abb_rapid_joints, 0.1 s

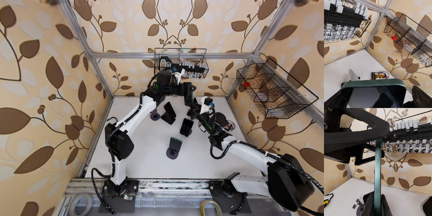R joints 26 78 40 45 -1 10, 386 -104 305, 87 47 13, 49 -85 -18, 8. L joints -33 115 117 -19 31 -23, 447 -83 371, 42 -88 -23, -73 -48 49, 87. Camera -58 64 798, 64 1 -77, 1 -100 0
T_ROB_R: MoveAbsJ [26.3,78.3,40.4,44.6,-1.1,9.6], vmax, fine, tool0;
T_ROB_R: g_MoveTo 7.7;
T_ROB_L: MoveAbsJ [-33.2,115.3,117.3,-18.8,30.7,-22.6], vmax, fine, tool0;
T_ROB_L: g_MoveTo 86.8;

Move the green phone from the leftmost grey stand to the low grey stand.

T_ROB_R: MoveAbsJ [26.5,78.2,40.4,45.2,-0.4,9.6], vmax, fine, tool0;
T_ROB_R: g_MoveTo 0.0;
T_ROB_L: MoveAbsJ [-32.4,113.3,114.9,-19.2,31.4,-21.9], vmax, fine, tool0;
T_ROB_L: g_MoveTo 87.5;
